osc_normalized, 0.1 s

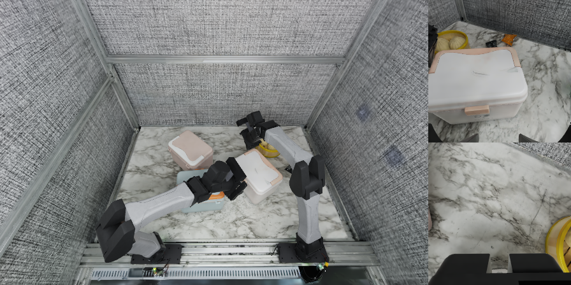R 464 -119 131, 44 23 -87, 47 -88 0, 0. L 223 -38 177, 36 -78 -52, -90 -43 1, 54. Camera -121 66 900, 63 -1 -77, -1 -100 0

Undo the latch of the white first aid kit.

[-0.050, -0.035, 0.001, -0.002, 0.006, -0.002, 1.00, 0.000, 0.000, 0.000, 0.000, 0.000, 0.000, -0.47]
